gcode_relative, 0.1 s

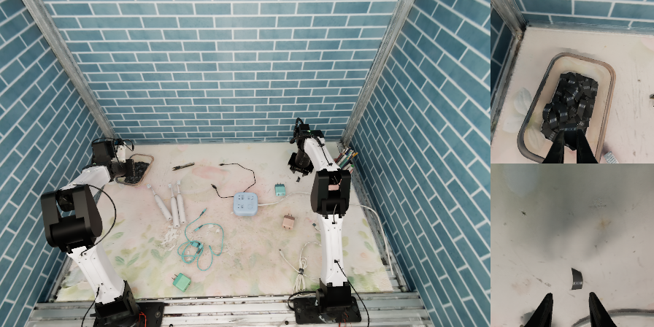R 514 -300 44, 13 -4 -99, -45 -89 -3, 35. L 519 418 101, 68 6 -73, 8 -100 0, 13. Camera -133 -47 881, 65 -2 -76, -3 -100 0

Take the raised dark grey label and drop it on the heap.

T1 G91 G1 X0.0 Y0.0 Z0.0 A0.0 B-0.2 C0.1 S35.8
T2 G91 G1 X-1.0 Y0.3 Z-9.4 A0.0 B0.0 C0.0 S0.0
